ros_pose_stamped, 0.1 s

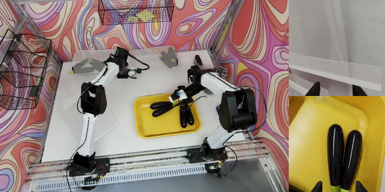R 275 -172 100, -7 65 -75, 93 33 19, 43. L 558 101 47, 46 -5 -89, -88 13 -46, 39. Camera -114 14 865, 50 -3 -86, -10 -99 -3
right_pose: {position: {x: 0.2746, y: -0.1724, z: 0.0998}, orientation: {x: -0.514, y: -0.783, z: -0.269, w: 0.224}}
right_gripper: {position: 0.0432}
left_pose: {position: {x: 0.5576, y: 0.1012, z: 0.0467}, orientation: {x: -0.638, y: 0.733, z: -0.175, w: 0.160}}
left_gripper: {position: 0.0389}

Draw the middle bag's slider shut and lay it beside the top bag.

right_pose: {position: {x: 0.2745, y: -0.1724, z: 0.0998}, orientation: {x: -0.514, y: -0.783, z: -0.269, w: 0.225}}
right_gripper: {position: 0.0437}
left_pose: {position: {x: 0.5587, y: 0.1095, z: 0.0474}, orientation: {x: -0.639, y: 0.731, z: -0.175, w: 0.162}}
left_gripper: {position: 0.0400}
